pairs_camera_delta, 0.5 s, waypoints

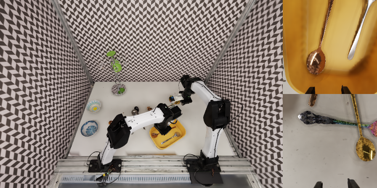R 316 68 921, 0 58 81, -15 -80 58, 29. L 127 242 777, 4 62 78, 61 60 -51, 28. Camera 871, -1 -63 -78

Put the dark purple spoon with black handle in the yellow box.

R: position x=-72 y=-13 z=+51 rotation rx=-2.1 ry=-10.3 rz=-13.9 grip=-1 | L: position x=-157 y=-11 z=+28 rotation rx=-1.9 ry=-20.0 rz=-26.2 grip=+1
